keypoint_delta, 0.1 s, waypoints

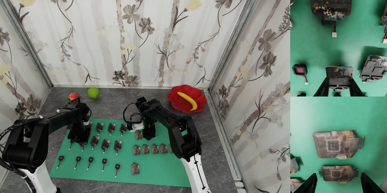R 49 851 483, 2 100 -1, -7 1 100, 70. L -302 842 418, -1 100 -3, 100 1 -3, 33. Camera 874, 3 74 67, 100 -4 0

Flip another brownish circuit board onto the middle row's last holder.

R499505502498501503499501494 L500505497488500501511500501
